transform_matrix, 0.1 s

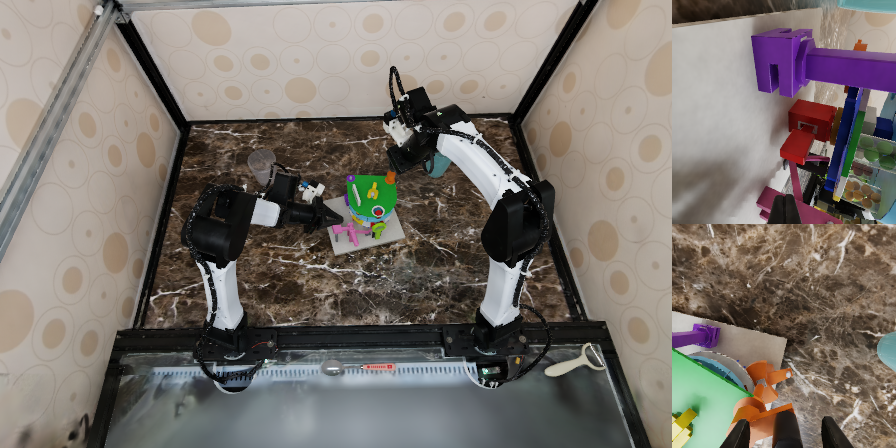R 423 -118 177, 33 18 -93, 47 -88 0, 46. L 332 46 46, 5 -90 -43, 6 -43 90, 0. Camera -150 43 923, 47 1 -88, -2 -100 -2
right matrix: 0.821 0.466 0.330 0.423 0.431 -0.885 0.176 -0.118 0.374 -0.002 -0.928 0.177; gripper: 0.046
left matrix: 0.997 0.058 0.054 0.332 0.073 -0.426 -0.902 0.046 -0.029 0.903 -0.428 0.046; gripper: 0.000

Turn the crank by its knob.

right gripper: 0.042
left matrix: 0.997 0.058 0.054 0.332 0.073 -0.426 -0.902 0.046 -0.029 0.903 -0.429 0.046
